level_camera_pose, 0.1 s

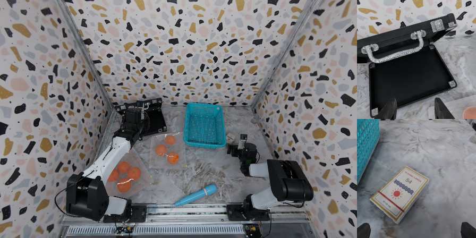R 391 824 472, 8 49 87, 100 -2 -8, 95. L -187 639 531, -1 51 86, 100 6 -3, 39. Camera 882, 2 77 64, 100 -2 0
R598706368508549587600498492095 L453660383499551586600506497039

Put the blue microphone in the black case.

L459662373506557582599508488042
